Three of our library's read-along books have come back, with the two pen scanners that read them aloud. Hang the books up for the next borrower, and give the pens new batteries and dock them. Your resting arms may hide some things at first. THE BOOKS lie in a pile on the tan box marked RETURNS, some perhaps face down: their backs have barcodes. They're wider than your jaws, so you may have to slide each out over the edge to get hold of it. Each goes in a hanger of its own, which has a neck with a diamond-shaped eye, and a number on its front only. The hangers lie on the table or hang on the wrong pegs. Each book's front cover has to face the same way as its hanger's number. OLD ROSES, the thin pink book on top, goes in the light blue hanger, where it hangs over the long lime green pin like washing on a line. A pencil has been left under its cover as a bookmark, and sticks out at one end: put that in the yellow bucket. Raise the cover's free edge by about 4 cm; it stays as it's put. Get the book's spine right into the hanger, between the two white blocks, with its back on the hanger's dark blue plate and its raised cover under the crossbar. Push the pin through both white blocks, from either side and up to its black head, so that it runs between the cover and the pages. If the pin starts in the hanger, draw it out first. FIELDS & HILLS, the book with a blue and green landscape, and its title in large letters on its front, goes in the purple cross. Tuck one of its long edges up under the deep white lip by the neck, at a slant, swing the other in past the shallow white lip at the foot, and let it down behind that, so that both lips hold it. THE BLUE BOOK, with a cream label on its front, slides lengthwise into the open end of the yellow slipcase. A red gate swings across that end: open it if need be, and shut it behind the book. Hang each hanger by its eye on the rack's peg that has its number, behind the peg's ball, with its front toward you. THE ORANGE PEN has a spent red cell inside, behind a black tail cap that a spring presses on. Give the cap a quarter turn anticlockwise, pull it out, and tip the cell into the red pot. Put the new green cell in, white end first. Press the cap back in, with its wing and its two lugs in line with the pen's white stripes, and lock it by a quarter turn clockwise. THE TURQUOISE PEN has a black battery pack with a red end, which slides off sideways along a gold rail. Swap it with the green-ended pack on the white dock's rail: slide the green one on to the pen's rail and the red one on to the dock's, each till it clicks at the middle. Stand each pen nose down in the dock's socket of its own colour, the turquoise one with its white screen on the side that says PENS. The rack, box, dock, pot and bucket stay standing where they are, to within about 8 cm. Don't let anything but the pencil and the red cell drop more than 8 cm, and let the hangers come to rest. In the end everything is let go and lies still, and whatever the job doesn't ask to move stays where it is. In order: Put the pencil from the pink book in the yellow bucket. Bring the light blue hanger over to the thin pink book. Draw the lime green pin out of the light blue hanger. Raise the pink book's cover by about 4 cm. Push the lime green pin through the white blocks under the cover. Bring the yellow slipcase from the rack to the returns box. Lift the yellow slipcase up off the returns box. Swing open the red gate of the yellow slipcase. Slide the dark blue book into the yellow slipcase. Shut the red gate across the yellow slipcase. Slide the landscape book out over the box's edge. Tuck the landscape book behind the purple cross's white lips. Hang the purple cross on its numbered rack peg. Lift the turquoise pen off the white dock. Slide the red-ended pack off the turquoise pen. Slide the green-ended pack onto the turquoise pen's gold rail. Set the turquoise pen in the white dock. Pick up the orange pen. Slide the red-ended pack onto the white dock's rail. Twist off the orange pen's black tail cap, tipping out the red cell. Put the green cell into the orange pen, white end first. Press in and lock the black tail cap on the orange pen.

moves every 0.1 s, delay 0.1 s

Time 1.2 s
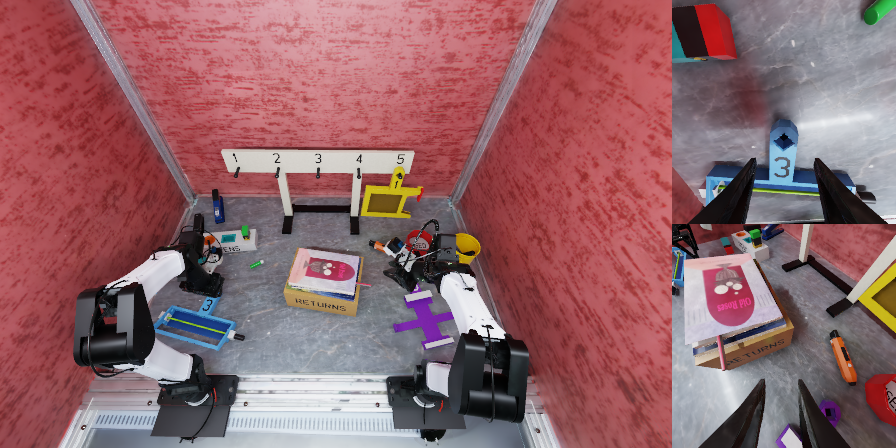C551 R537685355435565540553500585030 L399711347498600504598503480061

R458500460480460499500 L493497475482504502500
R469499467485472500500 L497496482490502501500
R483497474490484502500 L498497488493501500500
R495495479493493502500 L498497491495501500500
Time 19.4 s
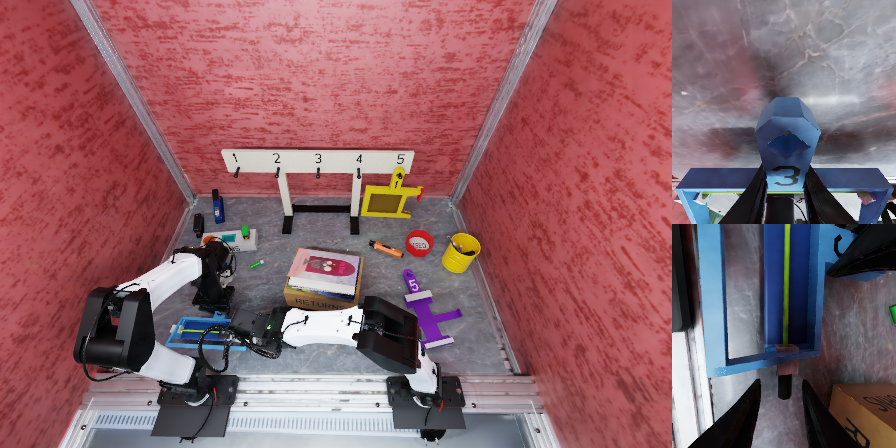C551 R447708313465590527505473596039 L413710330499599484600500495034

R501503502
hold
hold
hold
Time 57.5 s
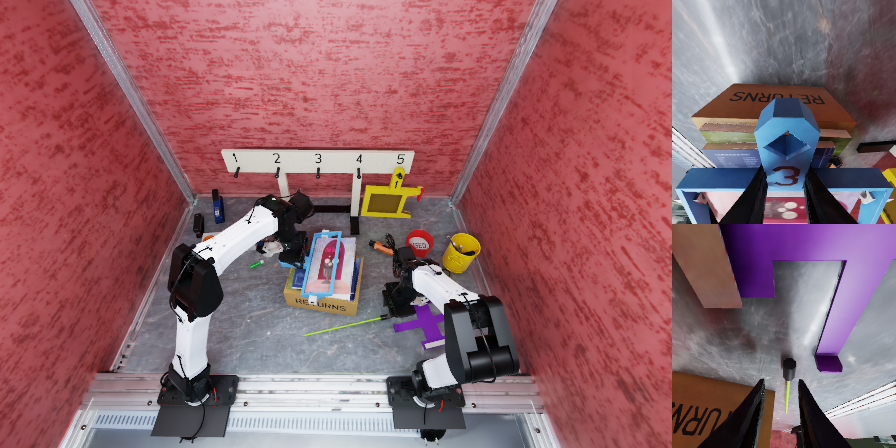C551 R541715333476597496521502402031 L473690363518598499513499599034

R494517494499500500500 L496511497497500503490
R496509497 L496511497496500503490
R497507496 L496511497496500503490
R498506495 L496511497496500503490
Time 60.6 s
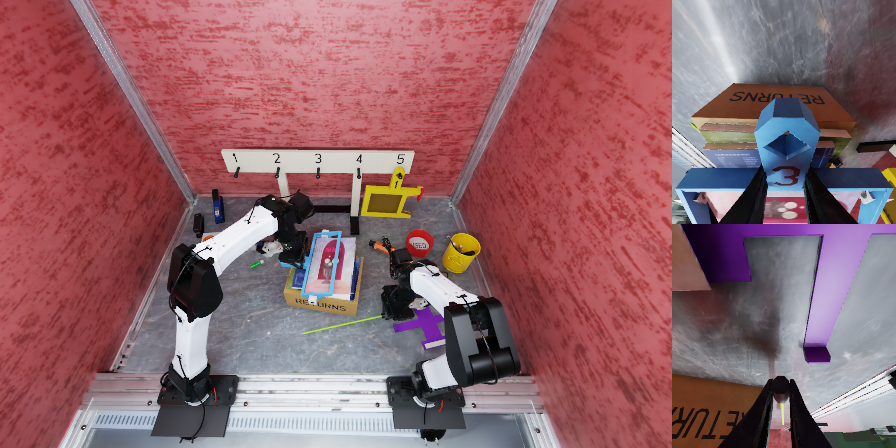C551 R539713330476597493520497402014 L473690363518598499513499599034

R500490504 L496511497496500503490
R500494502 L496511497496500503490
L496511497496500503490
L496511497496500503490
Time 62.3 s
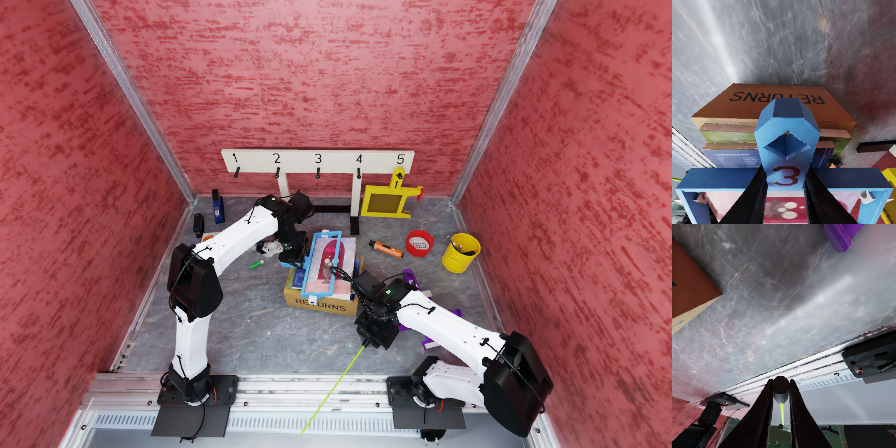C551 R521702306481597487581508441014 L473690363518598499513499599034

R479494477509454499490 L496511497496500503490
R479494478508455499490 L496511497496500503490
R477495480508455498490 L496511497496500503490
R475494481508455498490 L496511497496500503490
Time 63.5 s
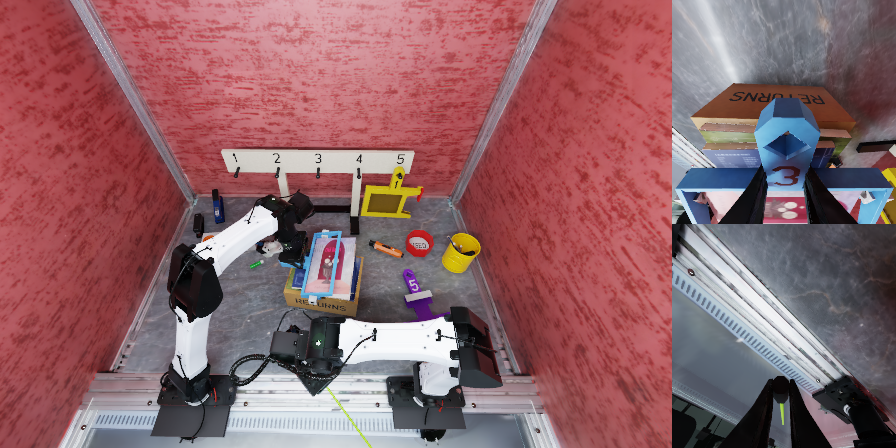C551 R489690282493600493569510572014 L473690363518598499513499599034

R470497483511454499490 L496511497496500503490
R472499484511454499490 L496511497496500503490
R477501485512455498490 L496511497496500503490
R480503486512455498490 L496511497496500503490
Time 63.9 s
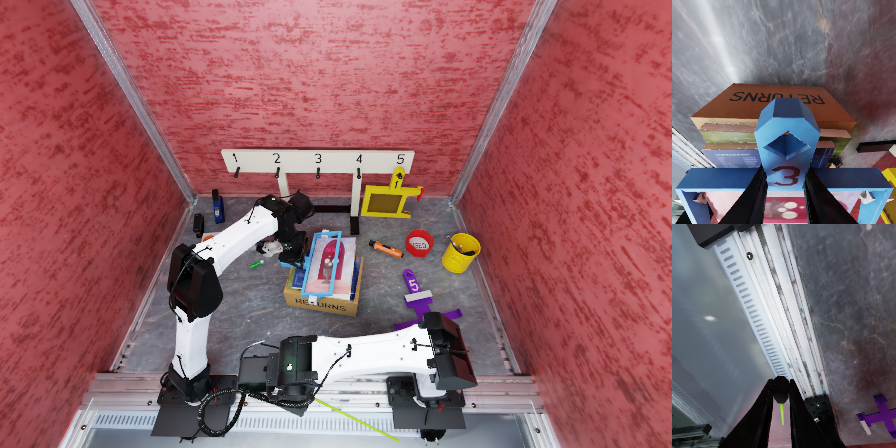C551 R478687274493600499530503595014 L473690363518598499513499599034

R485504486513454498490 L496511497496500503490
R487505486513453497490 L496511497496500503490
R490506486514452497490 L496511497496500503490
R491507486514451496490 L496511497496500503490
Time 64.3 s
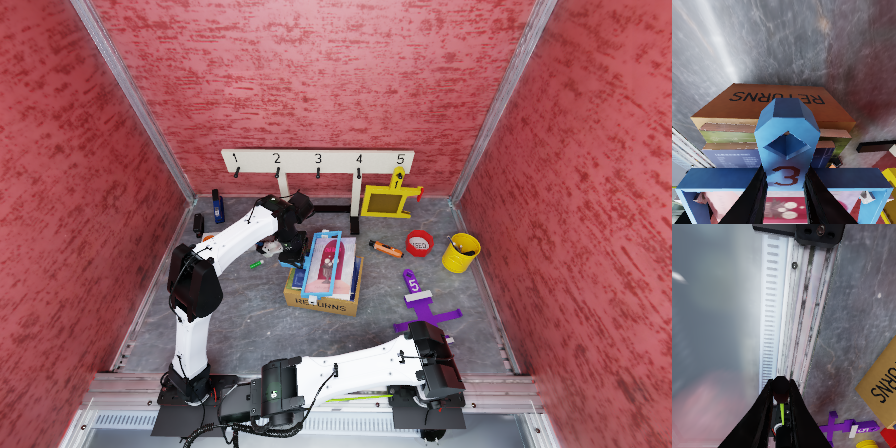C551 R473686268492600506486493599014 L473690363518598499513499599034

R495508487515451495490 L496511497496500503490
R497508487515451495490 L496511497496500503490
R500508487516451494490 L496511497496500503490
R502509487516450493490 L496511497496500503490
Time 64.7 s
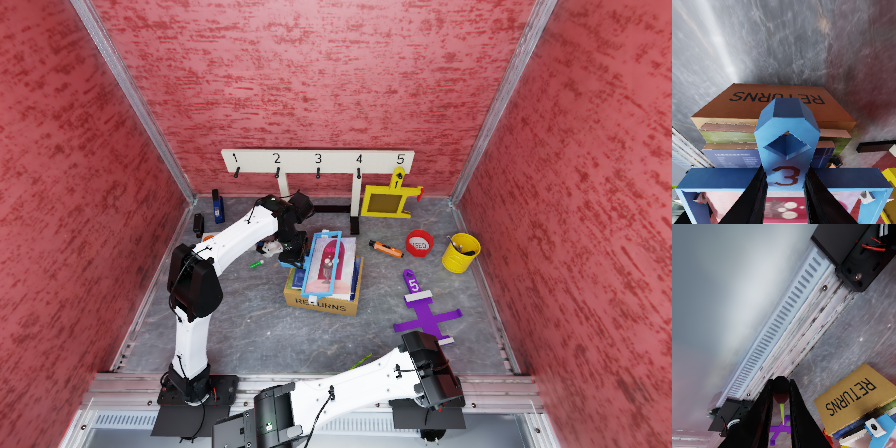C551 R472686262490599514443483580014 L473690363518598499513499599034

R504510487517451492490 L496511497496500503490
R505511488517451491490 L496511497496500503490
R506513488517454491490 L496511497496500503490
R508514488517456491490 L496511497496500503490
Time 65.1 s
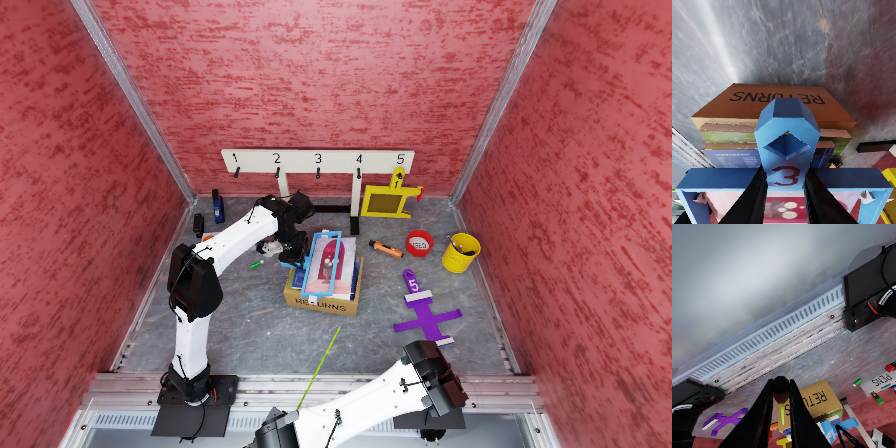C551 R474686256485597521412478542014 L473690363518598499513499599034

R508516504513468492490 L496511497496500503490
R507516519509479494490 L496511497496500503490
R505513526506490496490 L496511497496500503490
R503505526503496499490 L496511497496500503490
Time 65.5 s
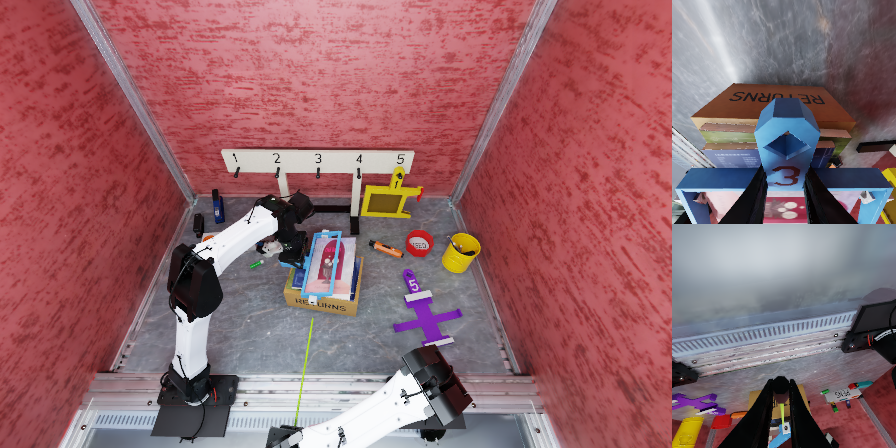C551 R477690256487595527402483511014 L473690363518598499513499599034

R499500516502497502490 L496511497496500503490
R499500509501498502490 L496511497496500503490
R500502505 L496511497496500503490
R500504505 L496511497496500503490
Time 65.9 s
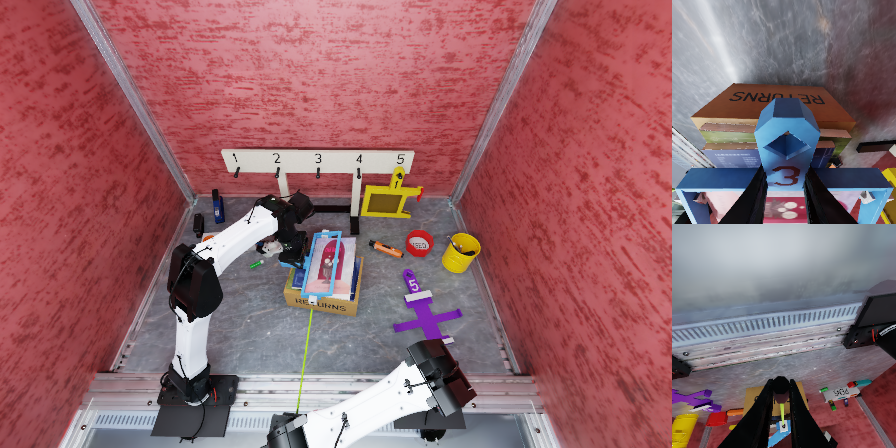C551 R477689260486595527402483509014 L473690363518598499513499599034

R501504505 L496511497496500503490
R501504505 L496511497496500503490
R500502505 L496511497496500503490
R499500503 L496511497496500503490
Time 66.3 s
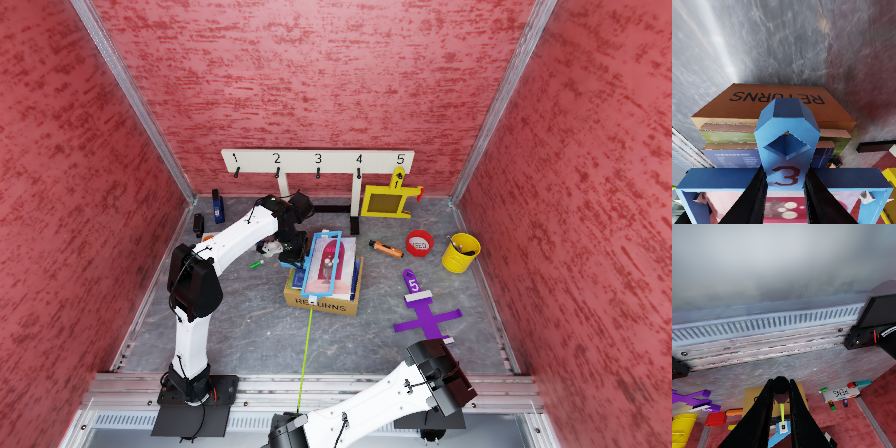C551 R478690260486595527402483508014 L473690363518598499513499599034

L496511497496500503490
L496511497496500503490
L496511497496500503490
L496511497496500503490
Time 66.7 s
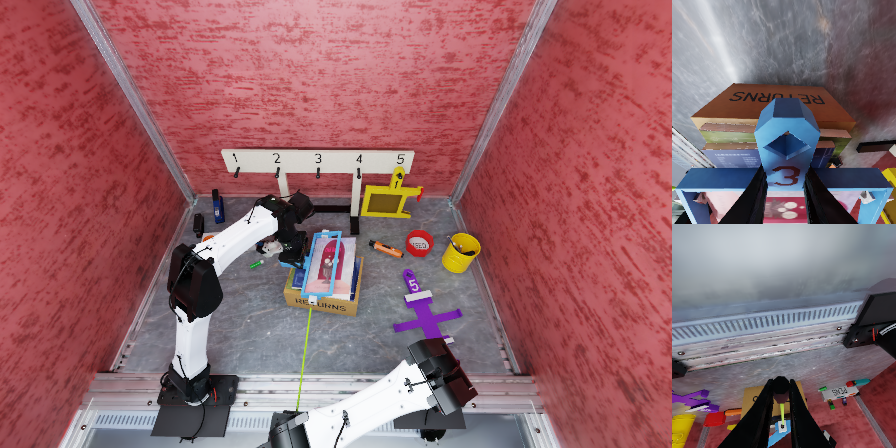C551 R477690261485595528402482508014 L473690363518598499513499599034

R501498500 L496511497496500503490
R500495500499500501490 L496511497496500503490
R500492501499500502490 L496511497496500503490
R500489501499500503490 L496511497496500503490
R500491501499500503490 L496511497496500503490
R498494503499501502490 L496511497496500503490
R496498505500502501490 L496511497496500503490
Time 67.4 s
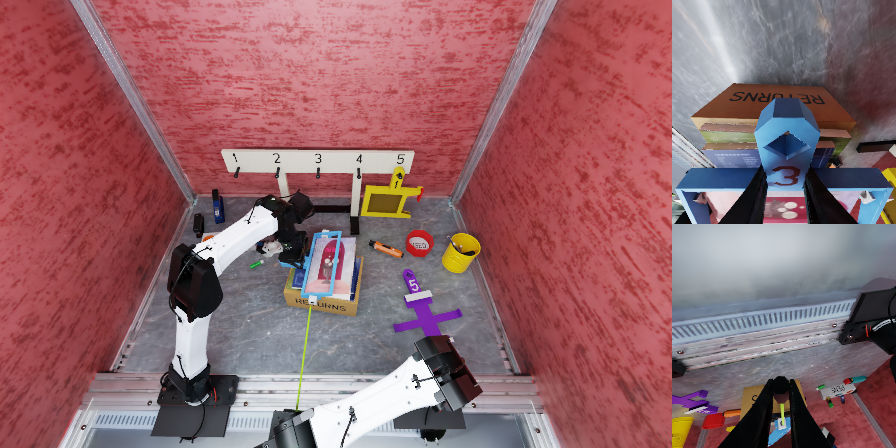C551 R477687261482595527403479508014 L473690363518598499513499599034

R494500506500503500490 L496511497497500503490
R494499504 L496511497497500503490
R494499503 L496511497496500503490
R493499502500502500490 L496511497496500503490
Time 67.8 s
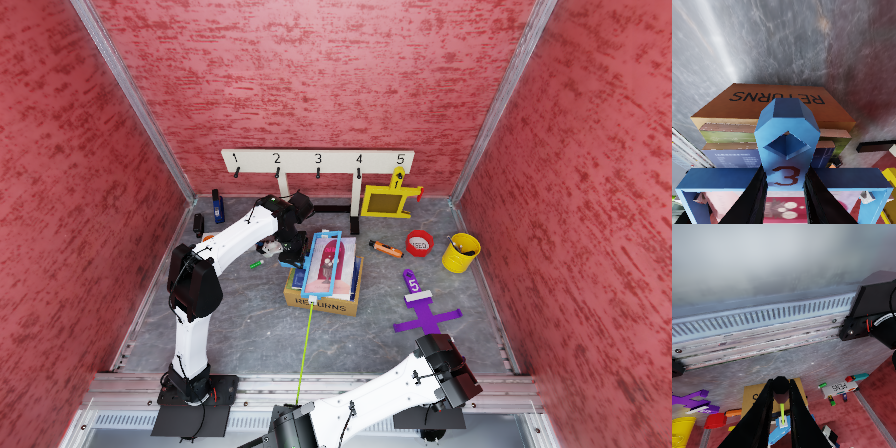C551 R477687263482595527403479510014 L473690363518598499513499599034

R492499502 L496511497496500503490
R492499503499502500490 L496511497496500503490
R491501505500503500490 L496511497496500503490
R491503506500503499490 L496511497496500503490
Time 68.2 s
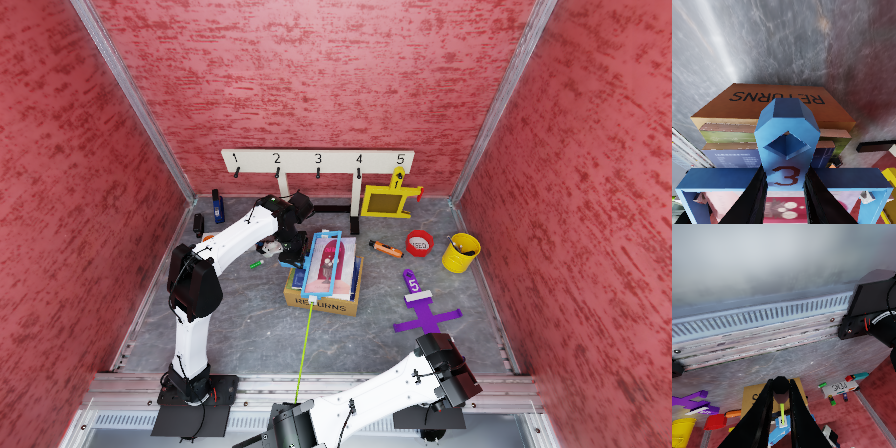C551 R476686264481595526403478511014 L473690363518598499513499599034

R491505508501504498490 L496511497496500503490
R490507510501504498490 L496511497496500503490
R494509512502503497490 L496511497496500503490
R497510512503502496490 L496511497496500504490
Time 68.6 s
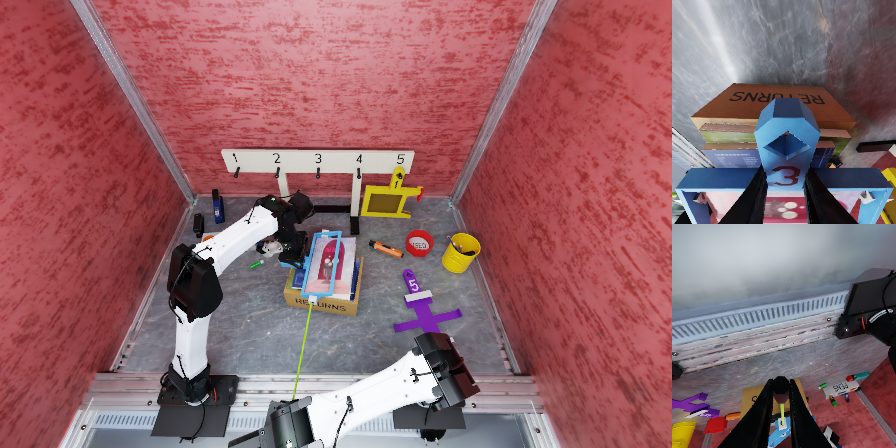C551 R474686265481595526404477514014 L473690363518598499513499599034

R501511508504500496490 L496511497496500504490
R503512507504498495490 L496511497496500503490
R504512510504499495490 L496511497496500503490
R502510511503499496490 L496511497496500504490
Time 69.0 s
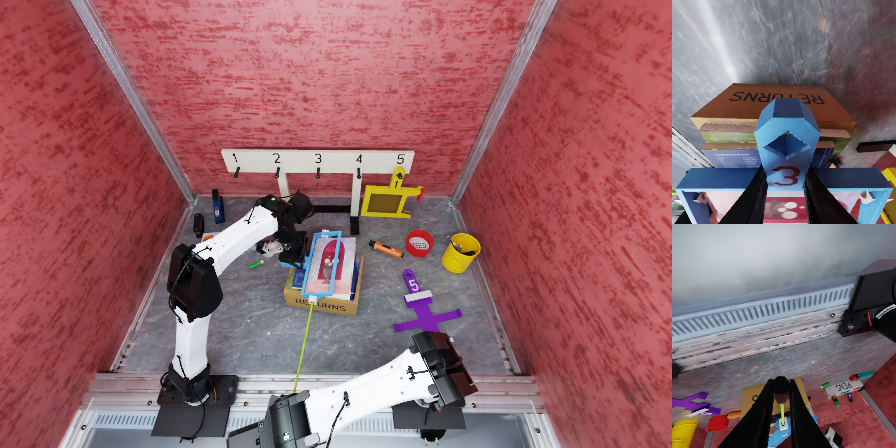C551 R475688267483595527403479514014 L473690363518598499513499599034

R501508511503500497490 L496511497496500504490
R501506511502500497490 L496511497496500503490
R501505509 L496511497496500503490
R501504510 L496511497496500503490
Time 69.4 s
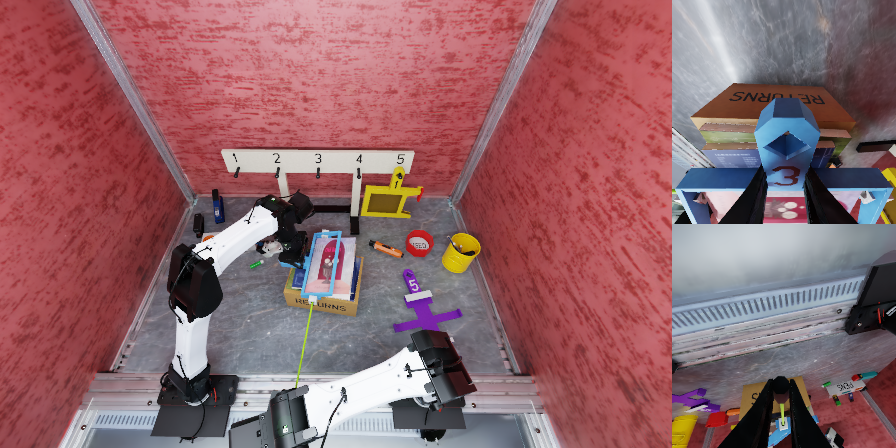C551 R475689270485595528403480514014 L473690363518598499513499599034

R502503509 L496511497496500504490
R502502509 L496511497496500504490
R502501509 L496511497496500503490
R501500509 L496511497496500503490
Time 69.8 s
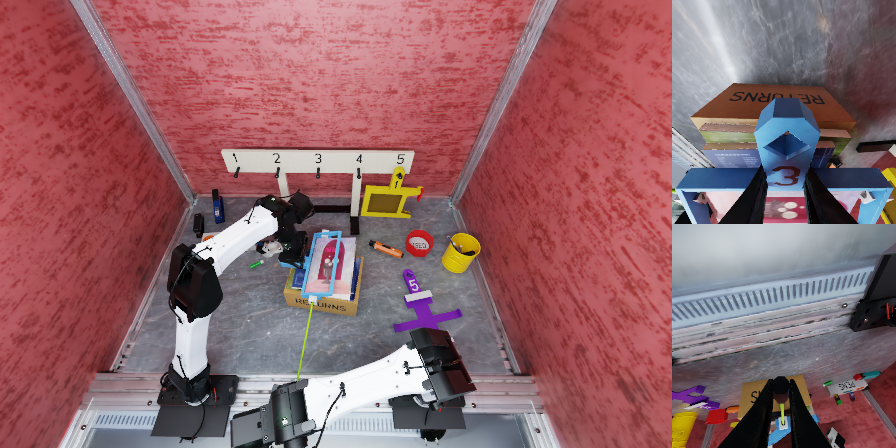C551 R476690273486595529403482514014 L473690363518598499513499599034

R501500506 L496511497496500503490
R501500506 L496511497496500503490
R502500507 L496511497496500504490
R502500508 L496511497496500504490
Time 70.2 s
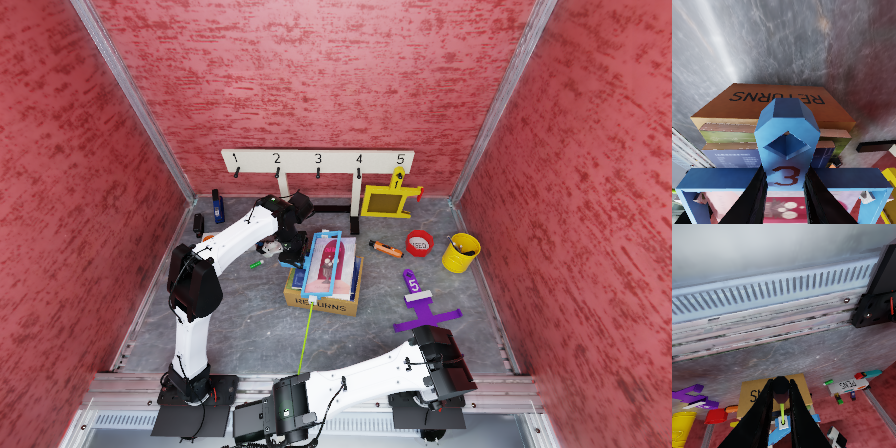C551 R476690275486595529403482514014 L473690363518598499513499599034

R501500509 L496511497496500503490
R502500508 L496511497496500503490
R501500506 L496511497496500504490
R501500506 L496511497496500503490
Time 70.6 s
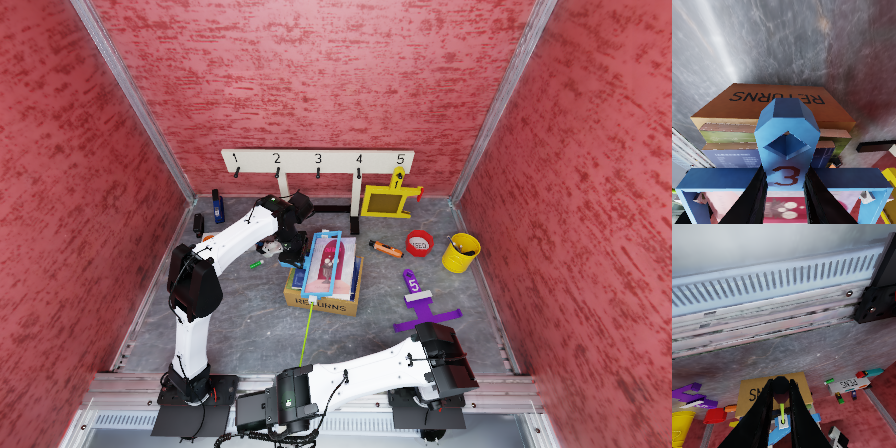C551 R476690278486595529403482514014 L473690363518598499513499599034

R501500506 L496511497496500503490
R502500508 L496511497496500504490
R502500508 L496511497496500504490
R502500509 L496511497496500503490
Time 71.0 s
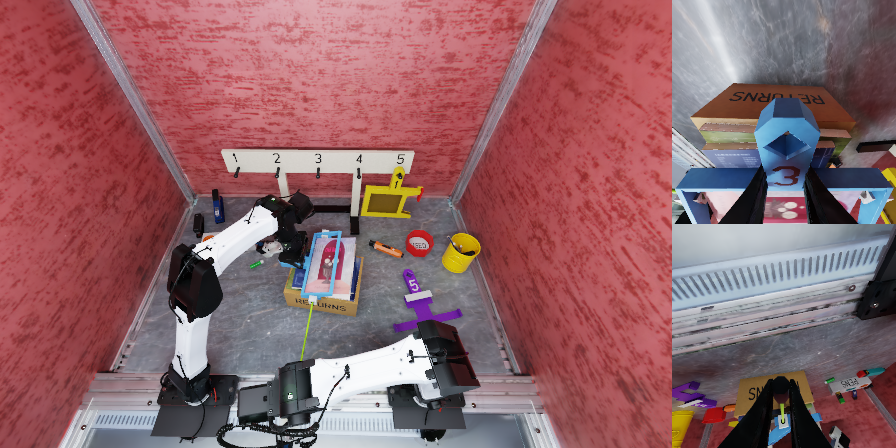C551 R477690281486595529403482514014 L473690363518598499513499599034

R501500506 L496511497496500503490
R501500506 L496511497496500503490
R501500506 L496511497496500503490
R502500507 L496511497496500503490
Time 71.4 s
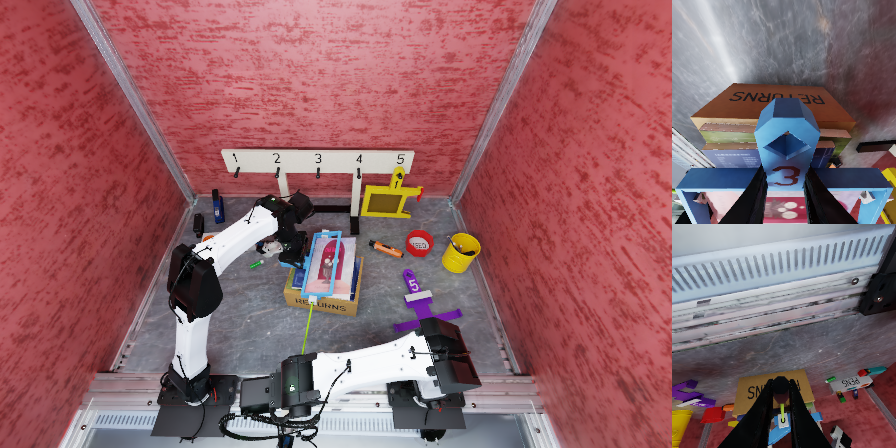C551 R477690283486595529403482514014 L473690363518598499513499599034

R501500508 L496511497496500504490
R501501508 L496511497496500504490
R501501506 L496511497496500503490
R501500506 L496511497496500503490
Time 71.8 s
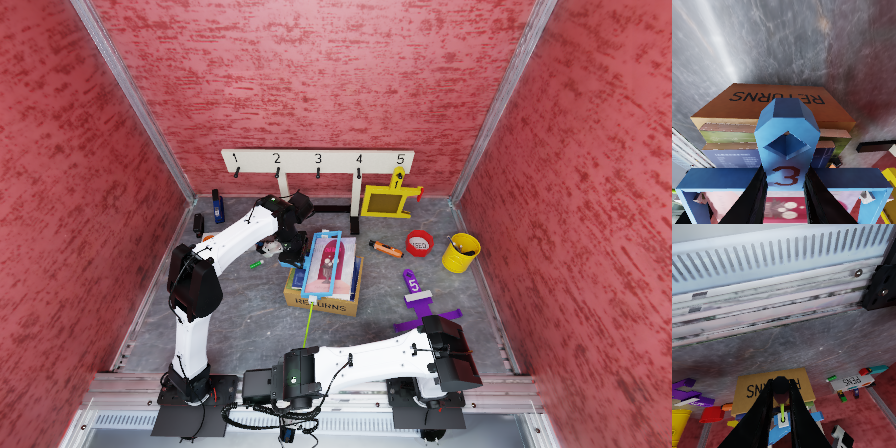C551 R477690286486595530403482514014 L473690363518598499513499599034

R501500506 L496511497496500503490
R501500507 L496511497496500503490
R501501508 L496511497496500503490
R502501508 L496511497496500504490
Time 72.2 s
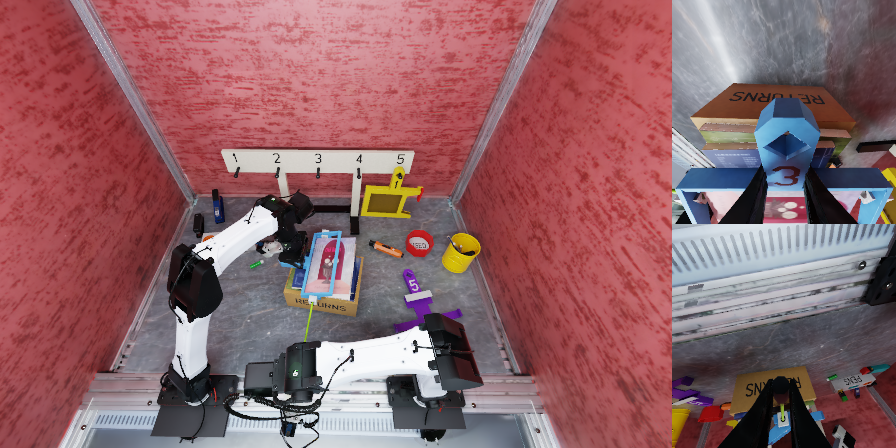C551 R478690288486595530403482514014 L473690363518598499513499599034

R501501505 L496511497496500504490
R501501505 L496511497496500503490
R501501506 L496511497496500503490
R501500507 L496511497496500503490
